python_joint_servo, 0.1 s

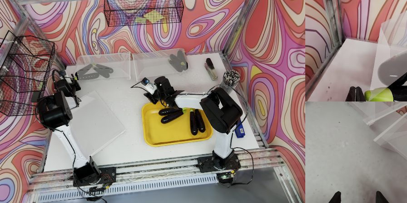R joints 36 110 62 12 -6 -15, 411 9 79, 60 55 -58, 74 -65 15, 43. L joints 18 132 72 44 4 0, 574 485 53, 92 25 -29, 26 -97 0, 0. Camera -114 14 865, 50 -3 -86, -10 -99 -3
right.servo_j([0.620, 1.922, 1.088, 0.216, -0.106, -0.262])
right.gripper.move(0.043)
left.servo_j([0.315, 2.309, 1.258, 0.760, 0.061, 0.005])
left.gripper.move(0.000)

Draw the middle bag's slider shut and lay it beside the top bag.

right.servo_j([0.708, 2.080, 1.241, 0.360, 0.179, -0.039])
right.gripper.move(0.044)
left.servo_j([0.335, 2.317, 1.241, 0.804, 0.114, 0.022])
